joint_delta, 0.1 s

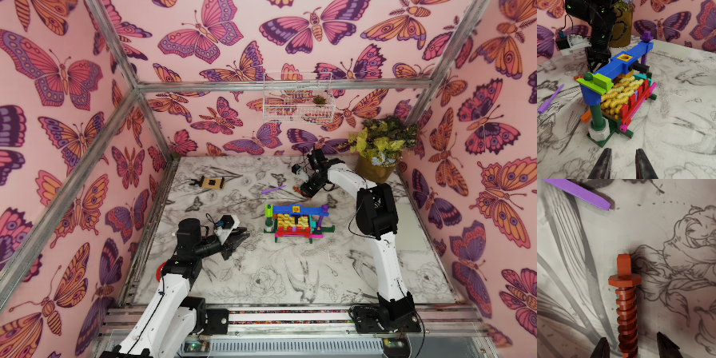R joints 20 137 114 -49 -8 -28, 495 -100 34, 23 25 -94, 75 -67 0, 34. L joints -5 46 20 -2 52 22, 225 148 180, 47 -84 -28, -87 -49 1, 22. Camera -120 61 885, 63 1 -78, -1 -100 -2

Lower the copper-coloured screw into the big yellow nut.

R505521503515501503501 L500500500500500500499
